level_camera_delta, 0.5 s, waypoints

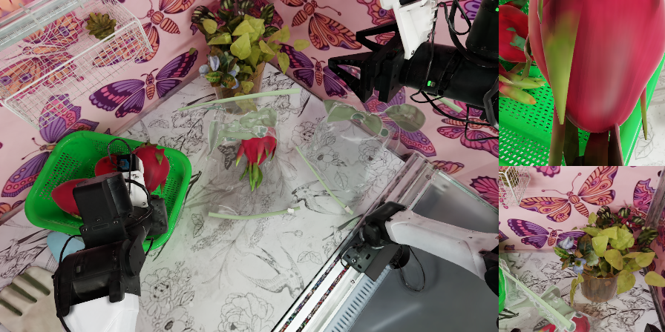R 155 307 322, -69 36 63, 68 0 73, 70. L -208 545 147, -15 82 56, 98 7 16, 15. Camera 749, 1 92 39, 100 -1 0

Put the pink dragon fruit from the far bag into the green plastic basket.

R500500500500500500499 L476501500483523492485
